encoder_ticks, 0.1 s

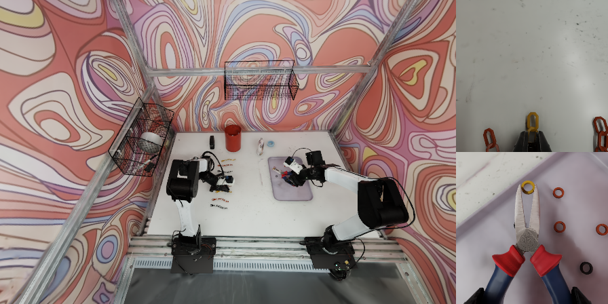R joints 8 89 46 -20 -23 -36, 328 -194 55, 37 44 -82, 76 -65 -1, 67. L joints -7 111 61 -48 44 102, 275 153 17, -18 -68 -71, -97 26 0, 8. Camera -154 115 880, 63 3 -78, 0 -100 -4
2136,3056,2571,1818,1791,1635,67,1974,3315,2740,1506,2549,3210,8

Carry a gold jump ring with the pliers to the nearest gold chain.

2149,3037,2585,1792,1797,1645,60,1974,3315,2740,1506,2549,3210,6
